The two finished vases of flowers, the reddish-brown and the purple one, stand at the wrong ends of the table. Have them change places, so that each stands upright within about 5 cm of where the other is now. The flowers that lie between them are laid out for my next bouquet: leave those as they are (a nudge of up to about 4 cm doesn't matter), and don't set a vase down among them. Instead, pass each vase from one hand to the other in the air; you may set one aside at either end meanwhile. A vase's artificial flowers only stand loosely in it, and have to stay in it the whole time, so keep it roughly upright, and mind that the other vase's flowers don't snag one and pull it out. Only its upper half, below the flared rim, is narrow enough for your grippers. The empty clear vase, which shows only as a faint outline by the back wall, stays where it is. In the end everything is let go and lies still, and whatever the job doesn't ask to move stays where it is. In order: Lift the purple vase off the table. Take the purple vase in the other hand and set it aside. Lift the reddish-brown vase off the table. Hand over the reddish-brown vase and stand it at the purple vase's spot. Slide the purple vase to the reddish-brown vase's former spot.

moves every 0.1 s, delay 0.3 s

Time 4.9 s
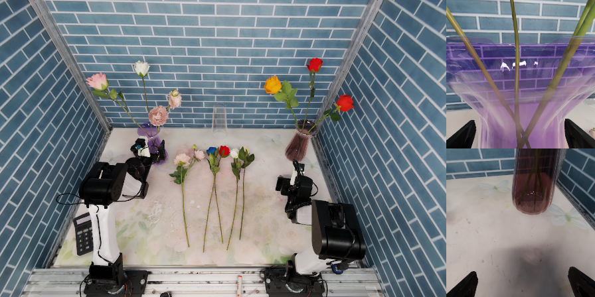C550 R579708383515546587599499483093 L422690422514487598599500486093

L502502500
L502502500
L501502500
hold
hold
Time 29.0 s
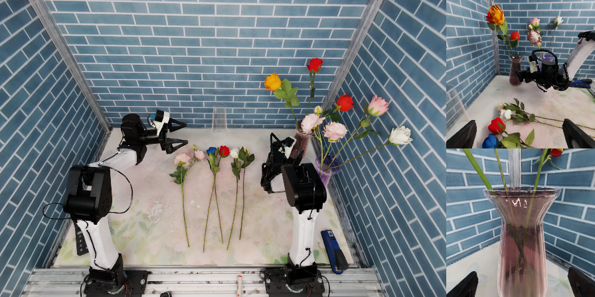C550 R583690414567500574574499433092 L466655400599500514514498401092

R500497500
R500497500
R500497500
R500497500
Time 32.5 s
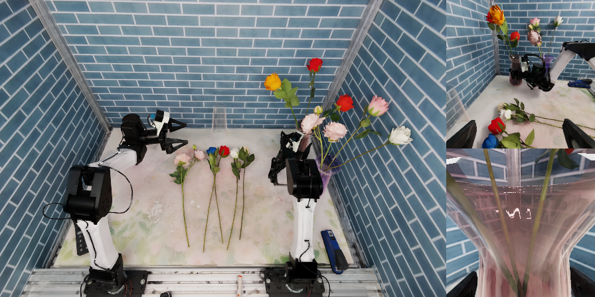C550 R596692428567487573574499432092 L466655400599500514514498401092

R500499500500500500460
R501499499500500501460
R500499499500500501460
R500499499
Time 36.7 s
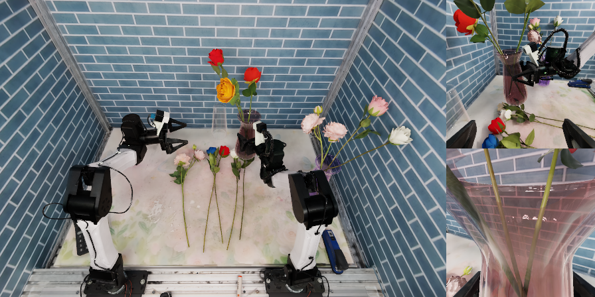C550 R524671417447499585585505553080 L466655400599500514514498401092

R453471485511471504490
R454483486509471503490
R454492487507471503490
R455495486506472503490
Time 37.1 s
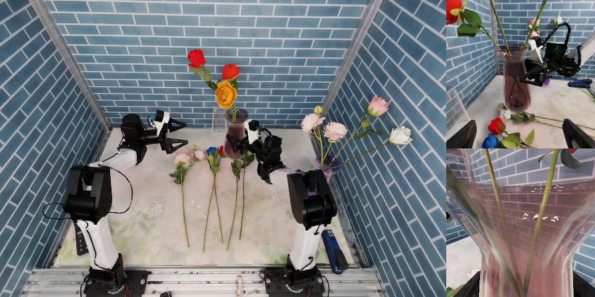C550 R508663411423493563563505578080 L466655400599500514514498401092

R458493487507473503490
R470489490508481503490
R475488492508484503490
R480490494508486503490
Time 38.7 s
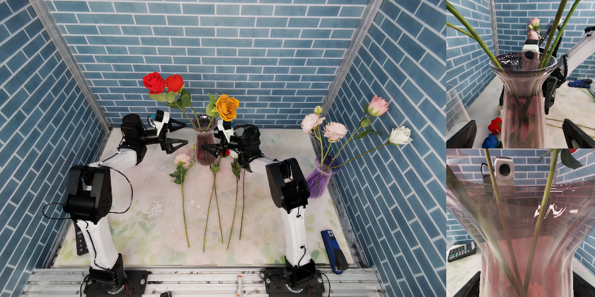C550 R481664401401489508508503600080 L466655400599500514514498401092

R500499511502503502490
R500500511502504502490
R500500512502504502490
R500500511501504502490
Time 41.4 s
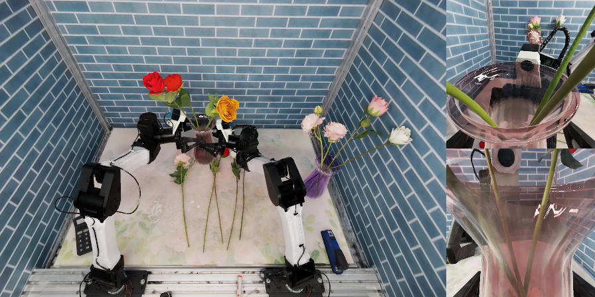C550 R479664403401486508508502600080 L481655401599500514514496401092

L510497505
L508497504
L506497503
L503497503
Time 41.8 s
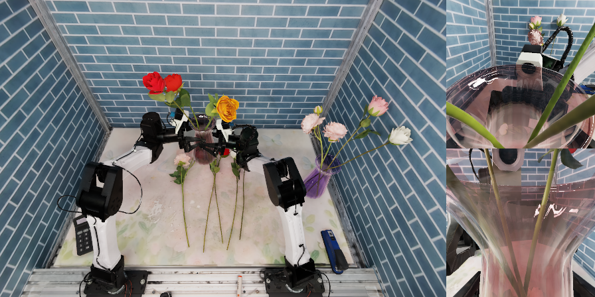C550 R479664403401486508508502600080 L483655402599501514514496401092

L503497503
L503497503
L503497503
L502497502
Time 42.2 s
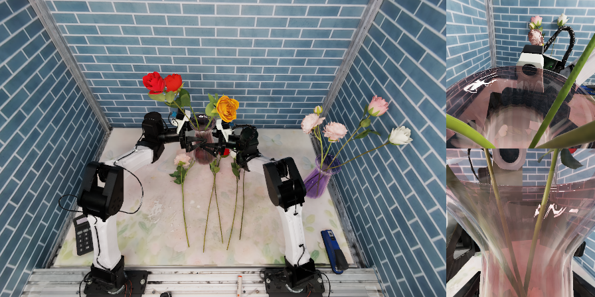C550 R479664403401486508508502600080 L484655402599501514514496401092

L502498501
hold
hold
hold
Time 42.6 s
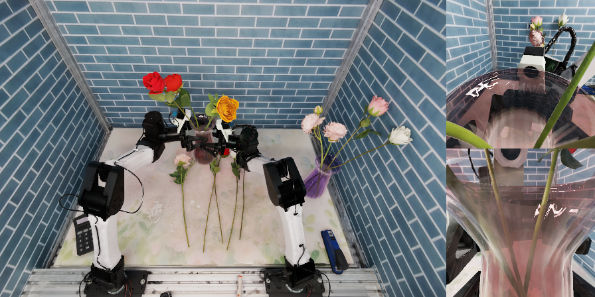C550 R479664403401486508508502600080 L485655403599500514514498401092

hold
L499500500500500500460
L499500500500500500460
L500499500500500500460
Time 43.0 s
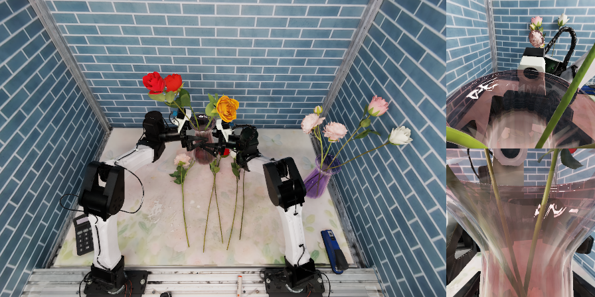C550 R479664403401486508508502600080 L485655403599500514514498401083

R500501500 L500499499500500500460
R500503500 L500497499499500500460
R500505500 L500495499500500500460
R500507500500500500514 L500494499
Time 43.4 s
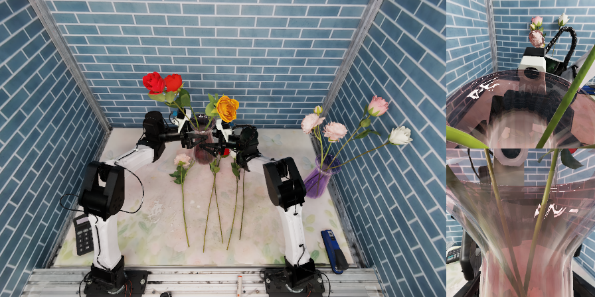C550 R479664403401486508508502600080 L485655403599500515515498401069

R500508500500500499514 L500492499
R509508499500500498513 L494492500500499500490
R517515498495500494500 L489484501504498499490
R529515496494499492500 L476481504506496499490
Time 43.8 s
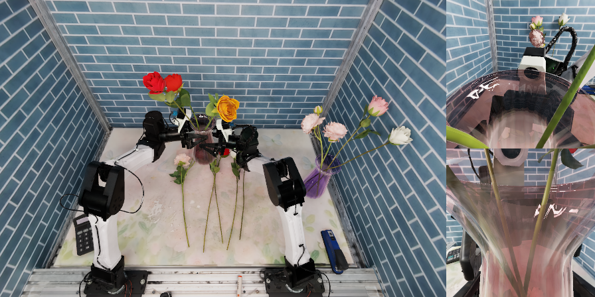C550 R480663403402484508509497600091 L485657403599502514515493401069

R541515494493499489500 L466478506508494499490
R544517492492499488500 L454474507510493498490
R540526491489498488500 L449468507512493498490
R530535489486497489500 L454462502513494497490
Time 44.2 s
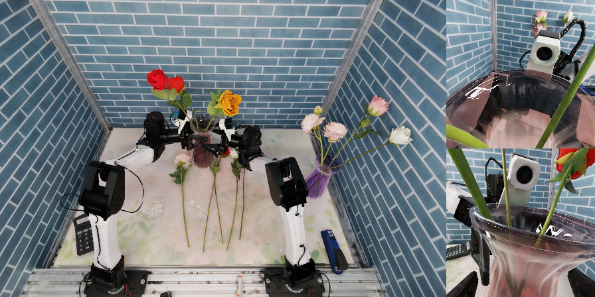C550 R486660403402486510511493599092 L482660405598505517518488402069

R524542488483501490500 L457457498515496497490
R522543486483506492500 L459455494516497498490
R522540485484510494500 L461451493517498498490
R520535488486514495500 L459449494518498499490
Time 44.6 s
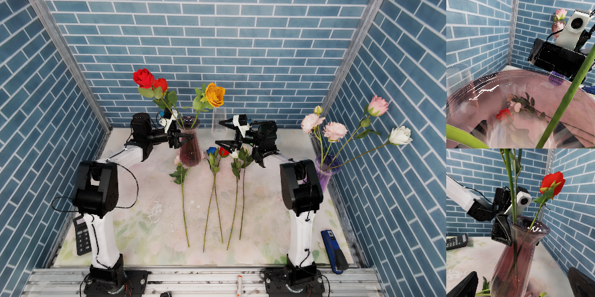C550 R498658403401492514515489598092 L466665412595507529530484406069

R519533491487516496500 L457450494518497499490
R517534493488517497500 L459451493518497499490
R516535493488518497500 L460455494518497500490
R516535494489518498500 L461459495518497501490
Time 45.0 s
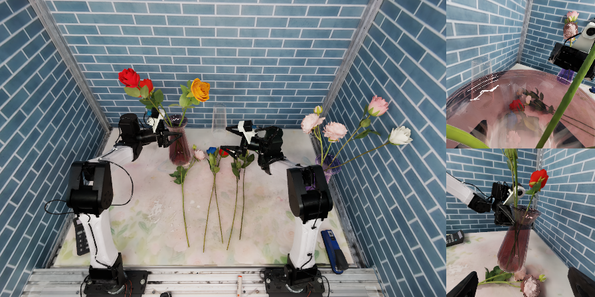C550 R503660399404494527528492596092 L452665415593507536537483409069

R515534493489518498500 L464461496518497501490
R514532492490518498500 L467472498518496501490
R514533491490518498500 L470482500518496502490
R513533491490517497500 L474491502516496502490
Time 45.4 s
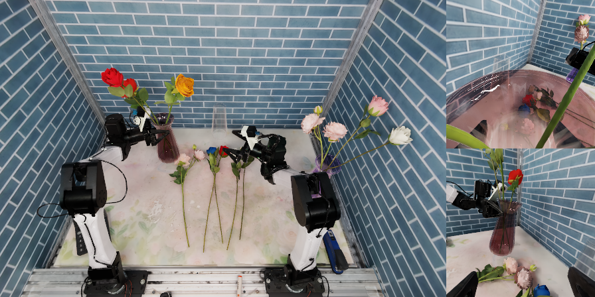C550 R509663398412494548548495588092 L437665419589506546546484413069

R513534490490517497500 L478502503514495502490
R514535490489518497500 L481508503514494502490
R515536490489517497500 L483506503515493503490
R519537489490520497500 L486505503516493503490
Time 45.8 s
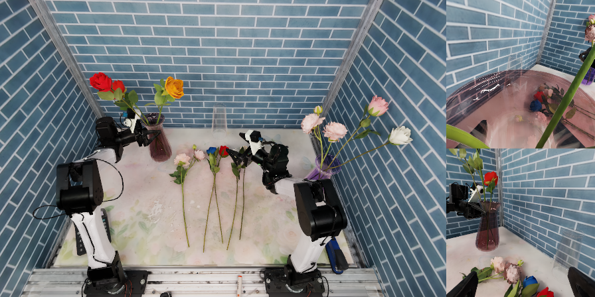C550 R513664396423493564564496577092 L429673421585506552552485416069

R523539488490523497500 L488503503517493503490
R527541486489525497500 L491497501517495503490
R531539487490526497500 L492501501513495503490
R535538487490527497500 L492501500508496502490
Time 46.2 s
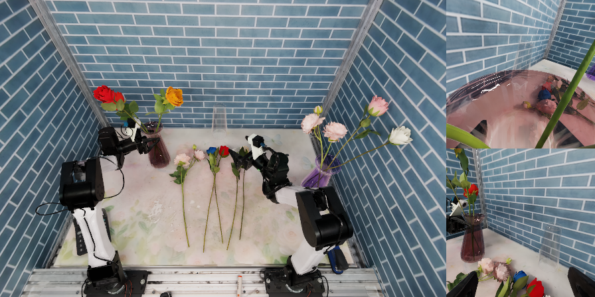C550 R518665394436492577577498564092 L427681421583505556556488418069

R537539487490528497500 L492500500505496501490
R538540485489528497500 L493500500504496501490
R540540485489528496500 L493500500503496500490
R543540484489528496500 L493500500503496500490
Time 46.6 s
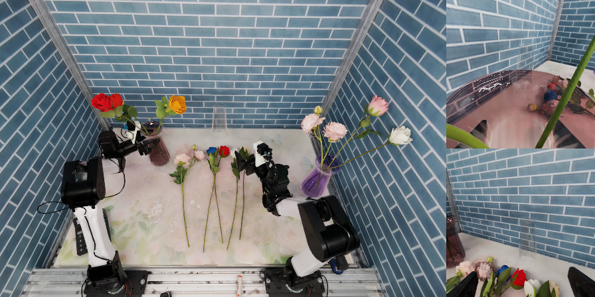C550 R527667391460491591591501540092 L426682421582502557557495418069

R544540484489528496500 L493500501502496500490
R544541483489528496500 L493499501502497500490
R544540482489528496500 L493499502
R544539481488528495500 L495499501
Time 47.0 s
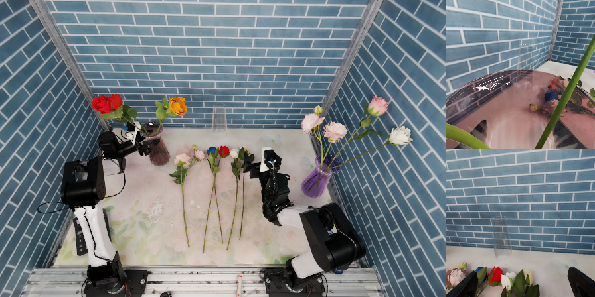C550 R540669387492491599600504509092 L426682421582501558558497418069

R545538480488527495500 L496499501
R544537480488527495500
R544538480488527495500
R543538480487527495500
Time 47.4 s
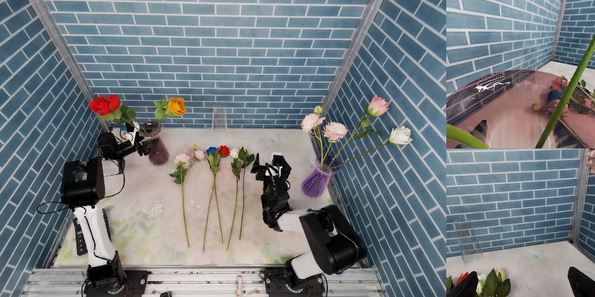C550 R553671383521492597598507480092 L424682422580501560560498420069

R542541480486527495500
R542543480484527494500
R542542480484526494500
R531537484485519494500
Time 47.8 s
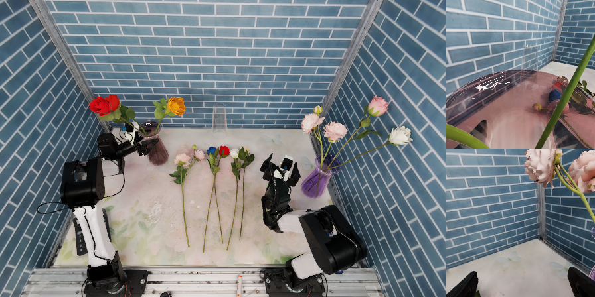C550 R564671379544491589589511457092 L424682422580500560560498420069

R529533486486517495500
R525531488486515495500
R525531489485515495500
R518529492485510495500
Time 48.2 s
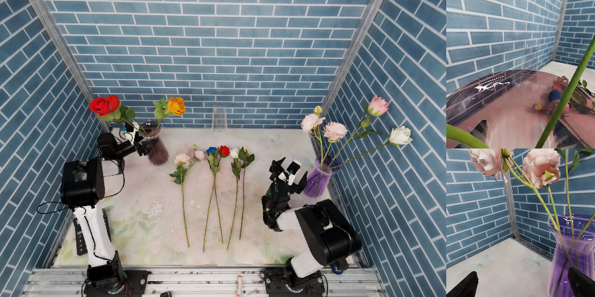C550 R575675375566494575575512435092 L424682422580500560560498420069

R514528493485508495500
R513528494485507495500
R512529495485507495500
R511529495484506495500
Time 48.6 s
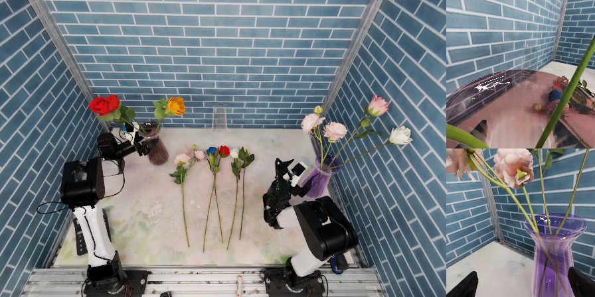C550 R580676372575495566566513426092 L424682422580500560560498420069

R511527496484505495500
R511526496484504495500
R511527496484504495500
R507528497483503495500
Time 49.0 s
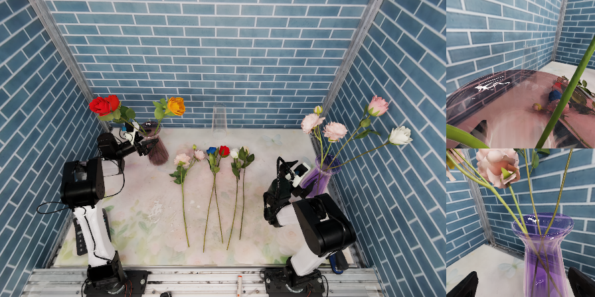C550 R584676371581496559559514420092 L424682422580500560560498420069

R504528499483501495500
R502526500484499495500
R501526500483498494500
R501526500483498494500
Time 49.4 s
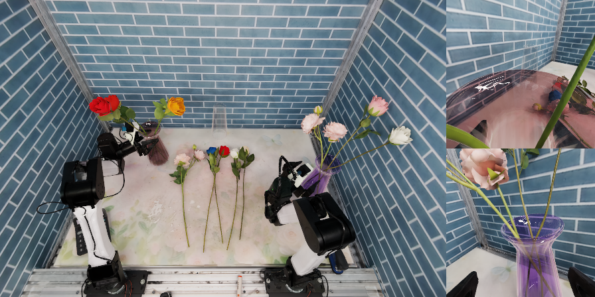C550 R586677370584496554554514417092 L424682422580500560560498420069

R501526500483497494500
R501524500485497495500
R500519499488497496500
R499513500491498498500
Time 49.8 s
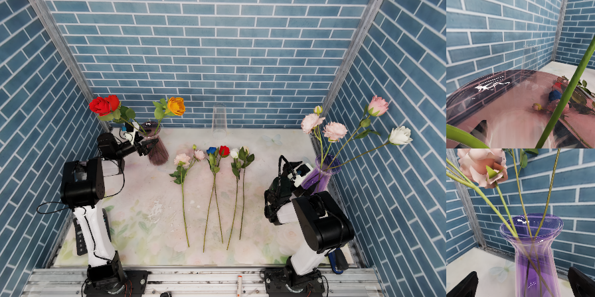C550 R587678370585497553553511416092 L424682422580500560560498420069

R499508501494498499500
R499504501
hold
R500497499
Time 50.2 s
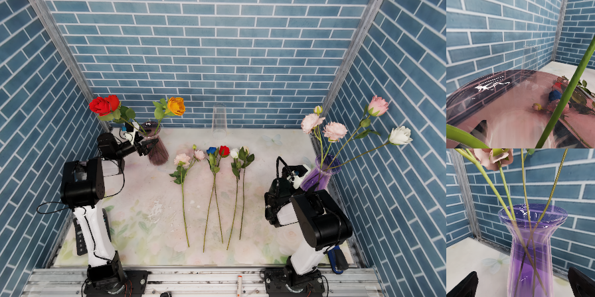C550 R587683370583500555555499417092 L424682422580501560560498420069

R500496498503501501500
R500496498504501501500
R500496498503501501500
R500496499503501501500
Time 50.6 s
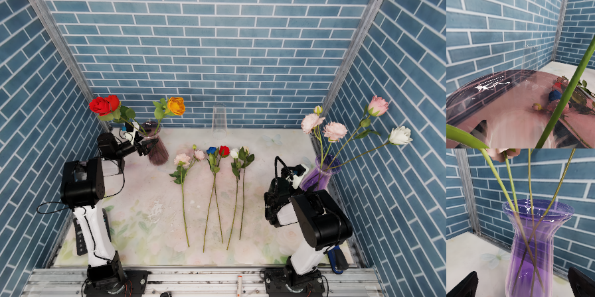C550 R586684370583501556556496417092 L424682422580501560560498420069

R500497499
R500497500
R500498500
hold
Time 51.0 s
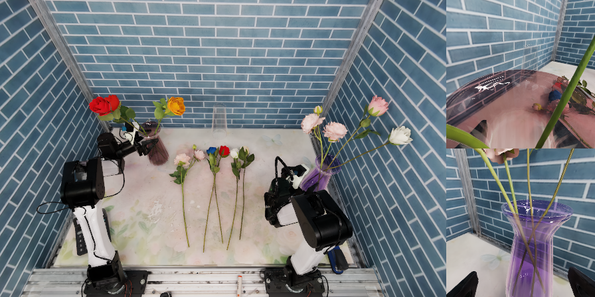C550 R586684370583501556556498417092 L424682422580501560560498420069

R503499499501502500500
R506500498501504500500
R508501498500506500500
R510502497499507500500
